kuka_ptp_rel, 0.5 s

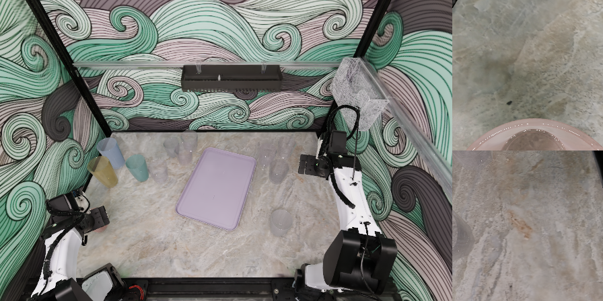R joints -11 82 72 -47 1 0, 360 -380 201, 56 -12 -82, -21 -98 1, 96. L joints 33 55 30 -32 4 4, 216 427 85, 50 24 -83, 45 -89 1, 73. Camera -129 -58 877, 65 0 -76, 0 -100 -1

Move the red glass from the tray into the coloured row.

R: GRIP(96.8)
L: PTP_REL {A1 1.97, A2 4.85, A3 -1.15, A4 5.71, A5 -1.20, A6 -1.72}
L: GRIP(57.2)
